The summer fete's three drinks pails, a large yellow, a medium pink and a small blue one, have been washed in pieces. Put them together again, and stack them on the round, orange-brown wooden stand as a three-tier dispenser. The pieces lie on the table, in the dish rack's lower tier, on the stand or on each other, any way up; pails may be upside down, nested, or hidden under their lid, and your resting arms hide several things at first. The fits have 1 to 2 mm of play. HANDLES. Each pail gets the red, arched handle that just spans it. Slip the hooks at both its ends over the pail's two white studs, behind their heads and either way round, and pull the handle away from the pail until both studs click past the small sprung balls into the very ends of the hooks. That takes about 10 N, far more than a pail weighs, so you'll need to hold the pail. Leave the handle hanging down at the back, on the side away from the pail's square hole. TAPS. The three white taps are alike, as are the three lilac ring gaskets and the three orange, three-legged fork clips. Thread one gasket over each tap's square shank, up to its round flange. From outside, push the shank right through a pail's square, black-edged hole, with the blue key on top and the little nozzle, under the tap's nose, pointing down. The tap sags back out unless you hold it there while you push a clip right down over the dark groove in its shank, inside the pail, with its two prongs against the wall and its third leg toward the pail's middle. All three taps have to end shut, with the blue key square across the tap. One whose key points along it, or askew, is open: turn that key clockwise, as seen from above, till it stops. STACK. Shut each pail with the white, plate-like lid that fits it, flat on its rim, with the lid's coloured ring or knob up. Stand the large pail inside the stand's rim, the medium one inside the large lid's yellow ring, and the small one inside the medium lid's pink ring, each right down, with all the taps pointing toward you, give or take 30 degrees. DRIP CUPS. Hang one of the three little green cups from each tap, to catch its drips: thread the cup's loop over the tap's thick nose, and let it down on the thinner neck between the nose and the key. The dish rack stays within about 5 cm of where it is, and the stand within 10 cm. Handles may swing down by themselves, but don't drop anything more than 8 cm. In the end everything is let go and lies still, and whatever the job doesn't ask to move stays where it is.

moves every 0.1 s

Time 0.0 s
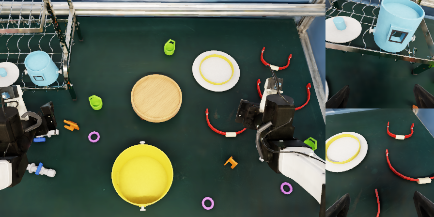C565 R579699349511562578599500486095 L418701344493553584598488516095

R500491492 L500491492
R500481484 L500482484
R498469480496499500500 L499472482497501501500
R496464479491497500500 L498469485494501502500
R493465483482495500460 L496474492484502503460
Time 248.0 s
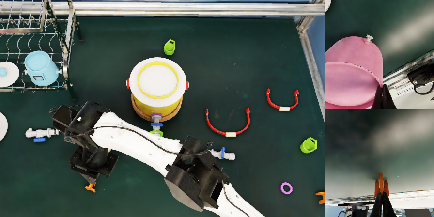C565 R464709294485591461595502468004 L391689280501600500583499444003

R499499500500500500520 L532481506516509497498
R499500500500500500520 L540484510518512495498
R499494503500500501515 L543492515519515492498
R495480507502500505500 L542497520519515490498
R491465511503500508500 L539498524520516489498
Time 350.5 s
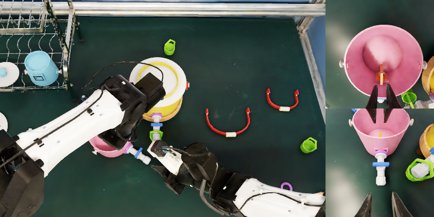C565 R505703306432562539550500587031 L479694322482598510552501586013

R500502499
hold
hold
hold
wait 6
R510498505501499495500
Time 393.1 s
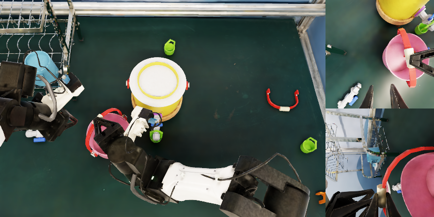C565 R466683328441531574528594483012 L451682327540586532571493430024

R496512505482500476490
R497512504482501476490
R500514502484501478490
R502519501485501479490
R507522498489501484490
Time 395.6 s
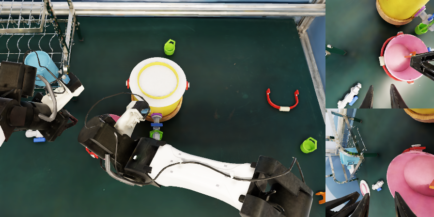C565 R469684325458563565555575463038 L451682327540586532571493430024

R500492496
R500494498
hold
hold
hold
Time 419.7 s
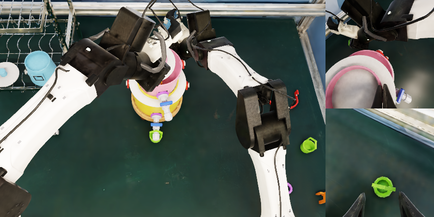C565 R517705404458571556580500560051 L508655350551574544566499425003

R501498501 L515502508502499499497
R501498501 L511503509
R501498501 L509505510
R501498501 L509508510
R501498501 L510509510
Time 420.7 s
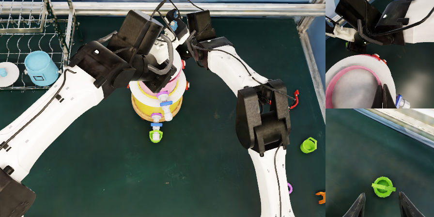C565 R517705404458571556580500560051 L512656350552573545566499425003

L504507508
R501498500 L503503505
R501498500 L502499502
L501498501
hold
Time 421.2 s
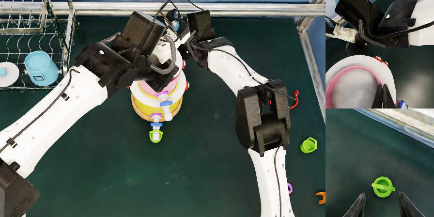C565 R517705404458571556580500560051 L513658352551573546567500426003

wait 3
R498506503 L500501500
R497512505 L501502501
R496517507 L502503501
R496517507 L502503501
R496520508 L501505500
R495520507 L501507500
R494517508 L500508500
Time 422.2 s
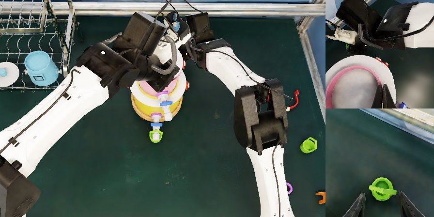C565 R517709405458572556580500560051 L513659353551572546567500426003

R495514508 L500507499
R494514507 L500506499
R494515507 L500506499
R494517507 L500508499
R494516506 L500505499
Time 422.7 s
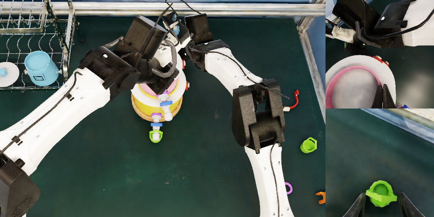C565 R517711407458572556580500560051 L513662353551573546567500426003

R494513505
R494510504 L499501498
R494508504 L499501498
R494509504 L498501498
R494509503 L498501498
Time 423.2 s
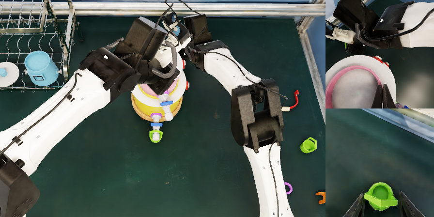C565 R516712408458571556580500560051 L513662353551572547567500426003

R495509502 L498501499
R498507500 L498501499
R499502501 L498501499
R500498502 L499501498
R500497502 L499501498
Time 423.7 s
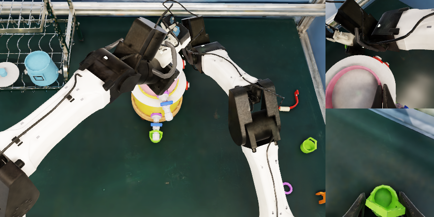C565 R515714408458571556580500560051 L513662353551572547567501426003

L499501498
L499501498
R501502499 L499501498
R501502499 L499501498
R501502499 L499501498
R501502499 L499501498
R501502499 L499501499
R501503499 L499499499
R501504499499499501500 L500497498
R501504499 L500497498500500500519
R500504499 L500497499500500500519
R499504498 L500497499500500500514
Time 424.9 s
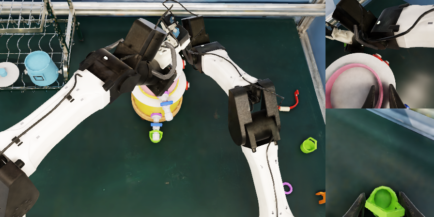C565 R515715408458571556580500560051 L513663352550573546567500426021

R499502498 L501494501
R499502498 L502493502
R499502498 L502493501
R500502498 L497487497
R500503498 L492481493
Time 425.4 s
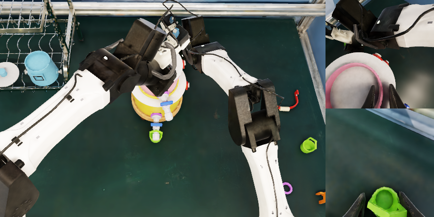C565 R514715408456571556579501561051 L513663352550574546567500426021

R500503498500500500469 L486473488
R500502499500500500469 L483468486
R500500500500500500483 L485471486
R501500499499500499485 L489483492
R501500499499500499485 L494495497
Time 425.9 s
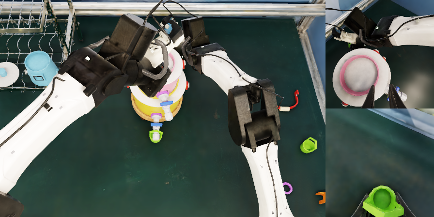C565 R514715408456570556579501561036 L509653347551572547567501426021

R501500499499500499485 L496502500
L497503502
R501498499 L498502502
R500495499 L498501502
R500491499 L499501502
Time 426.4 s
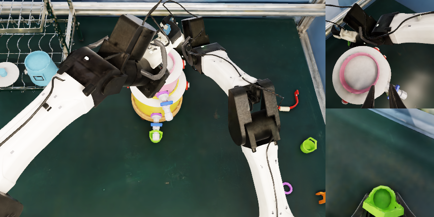C565 R514715407456571555579501561036 L508653346551573546568500426021

R500486499 L500499502
R501486500
R501483501
R501480502
R500477502
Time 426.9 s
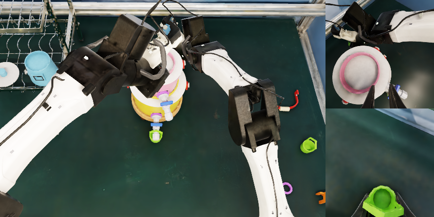C565 R514715407457573554579502561036 L508654346551573546567500426021

R500474503 L501499501
R500472504503500501490 L500499501
R500470505504500501490 L500499501
R499470506505500501490
R498471506505500501490
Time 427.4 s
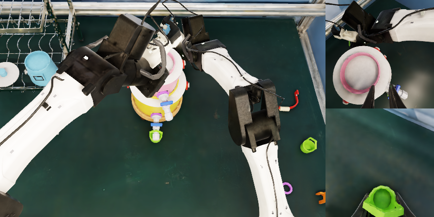C565 R515715406457574551579503561036 L508653347551573546567500426021

R498471507506500502490
R498471507506500502490
R498471507506500502490
R498471507506500502490
R498473507506500501490
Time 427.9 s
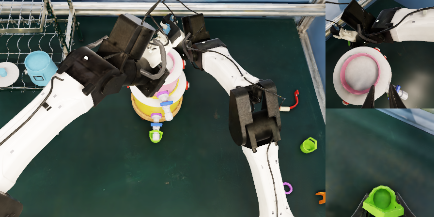C565 R515713406457574552579503561036 L508653347551572547567500426021

R498478506505500501490
R499488503
hold
R501506500
R500507500
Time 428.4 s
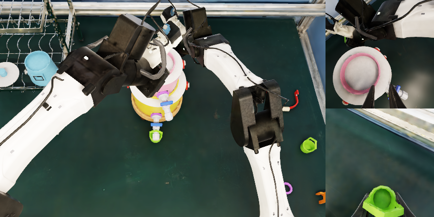C565 R514706408456570556579501561036 L508653347551572547567500426021

R500507500
R501507500
R501507500
R501507500
R500507499
R501507499
R501507499
R509495494499501499490 L487499502501498499540
R515483488500502499490 L474500503501496499540
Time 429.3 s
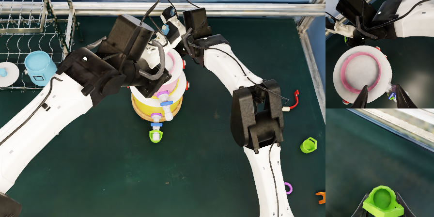C565 R514707407457571555579501561036 L506654347550573547568500427050

R517477486 L471498504501495499540
R523460486503504499490 L468496505503494498534
R528448487506505500490 L467498504504494497523
R532449482505506499490 L462504502503494498507
R524461488505504499490 L473501504503495498500
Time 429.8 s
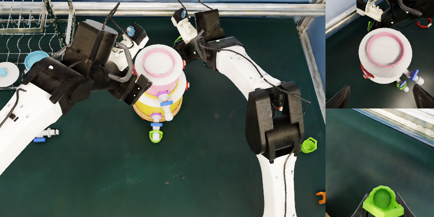C565 R522700400460573556581500558036 L491656347547572552574500433093

R523468486504504499490 L475501504504496498500
R524474480502504499490 L473505503504495497500
R529475471501505498490 L464510501503494498500
R524474481502504499490 L473504503503495498500
R522471480504504499490 L476504503504496498500
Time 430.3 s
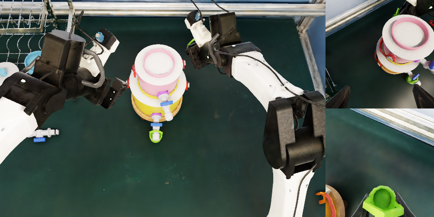C565 R532691391465573559584497554036 L476659346542569558581500441093

R520474477504504499490 L475508502504496497500
R523479467501504499490 L466515500504494497500
R518480477502504499490 L476509502503495498500
R516480477503504500490 L478508504504496497500
R513483472502504500490 L478509505505496497500
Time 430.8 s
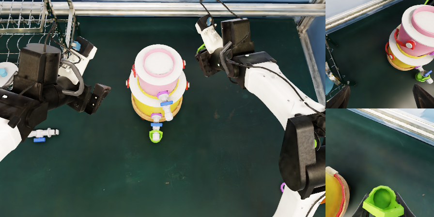C565 R538686381468572561586495551036 L464664345539567563585500447093

R513487462501504500490 L468518502504494497500
R510485474502504501490 L477512503503495498500
R506485473502504502490 L479511505504496497500
R502488470502504503490 L478512507505496497500
R500493459501504503490 L470520505504494497500
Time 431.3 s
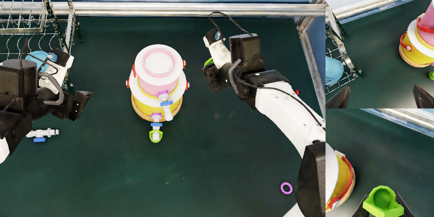C565 R542684368471572562588495548036 L451673344534565568590498456093

R499492469501504502490 L479514505503496497500
R492491471502503503490 L481511508505496497500
R489493468502503504490 L480509511506496497500
R488499458500503505490 L472514511506494497500
R491497469500503505490 L480510510504496498500
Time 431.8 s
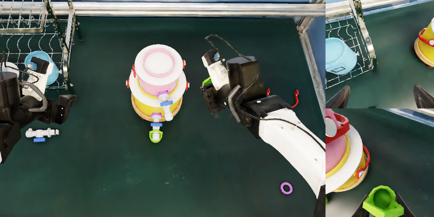C565 R539683353469572562588497547036 L439680345529562573594497465093

R489496473501504506490 L484508514504496499500
R487498471501504506490 L485507517504496499500
R483503462500503506490 L479512519503495500500
R487500472500503505490 L484512514501496500500
R488500475501504505490 L484510520501496500500
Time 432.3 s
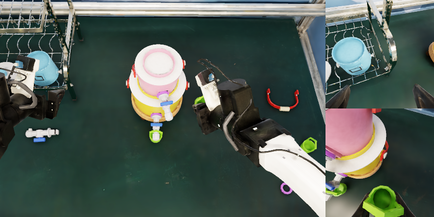C565 R533684341466570563588501547036 L431682350524558578596498472093

R486504473501505505490 L482509525502495500500
R482508464500504505490 L475509532502493501500
R488504475500504505490 L482502528503494501500
R487502481502507504490 L480496530505494502500
R483504482503508503490 L477497533506493502500
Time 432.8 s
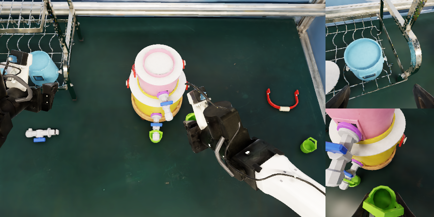C565 R527687329464569563589504546036 L424685357519557580597499478093

R486504485502506502490 L479500528504493502500
R485502489503507500490 L486501519502495501500
R486499496505509500490 L494499511501497501500
R482501494505508499490 L496497510
R487502497503507499490 L496498509
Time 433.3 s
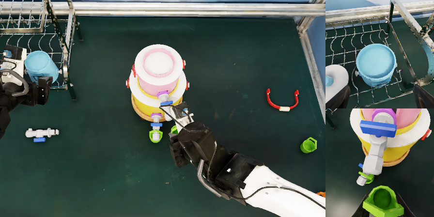C565 R518690322467568565589500545036 L420686361515556581598500481093

R492499502504508499490 L497499509
R492495505504508500490 L497500507
R489493505505506501490 L499502504
R492491505504505502490 L500502501
R495492508503505502490
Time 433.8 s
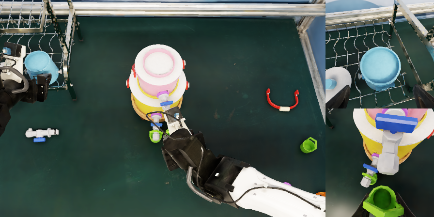C565 R515691322471567568591497542036 L419685363513556582599501483093

R496492511503504502490
R496492513502503501490
R497493513502503501490
R496493512502503501490
R499494510502503501490
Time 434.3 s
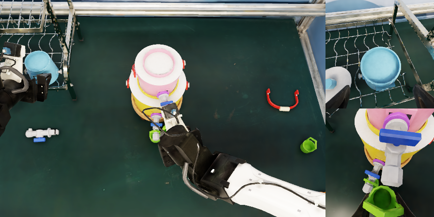C565 R513690324471566569591498541036 L419685363513556582599501483093

R500495507
R501495506
R501495506
R501495506
R502495506
R501496506
R501497504
